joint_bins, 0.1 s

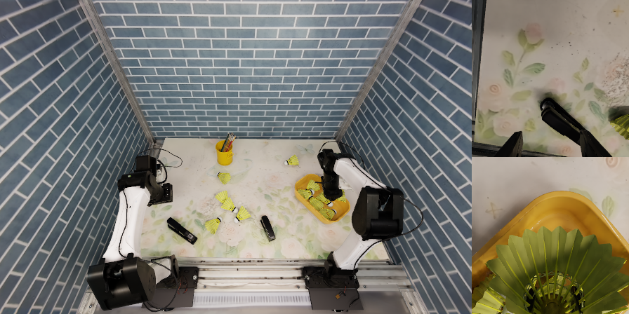R joints -2 101 77 -70 20 94, 300 -370 106, -8 -33 -94, -99 10 5, 29. L joints 10 70 67 -69 0 0, 247 348 189, 30 5 -95, 17 -99 0, 52. Camera -122 62 883, 64 0 -77, 0 -100 0

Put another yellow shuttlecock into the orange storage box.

128 131 119 139 128 127 0 128 128 128 128 128 128 146
